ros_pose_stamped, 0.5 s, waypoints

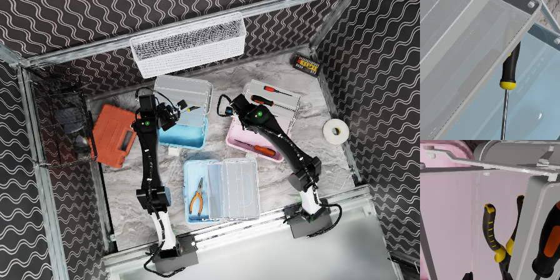R 445 -172 154, 26 -30 -92, 79 -48 38, 22. L 553 152 137, 33 -49 -81, -94 -28 -21, 16. Camera 212 85 1246, 17 -4 -98, -26 -97 0
right_pose: {position: {x: 0.4451, y: -0.1721, z: 0.1537}, orientation: {x: 0.859, y: 0.470, z: 0.043, w: 0.197}}
right_gripper: {position: 0.0221}
left_pose: {position: {x: 0.5529, y: 0.1525, z: 0.1373}, orientation: {x: 0.742, y: -0.594, z: 0.295, w: 0.094}}
left_gripper: {position: 0.0159}

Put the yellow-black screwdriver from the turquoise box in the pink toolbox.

right_pose: {position: {x: 0.4454, y: -0.1727, z: 0.1544}, orientation: {x: 0.860, y: 0.469, z: 0.044, w: 0.197}}
right_gripper: {position: 0.0224}
left_pose: {position: {x: 0.5451, y: 0.1469, z: 0.1332}, orientation: {x: 0.739, y: -0.598, z: 0.289, w: 0.113}}
left_gripper: {position: 0.0151}
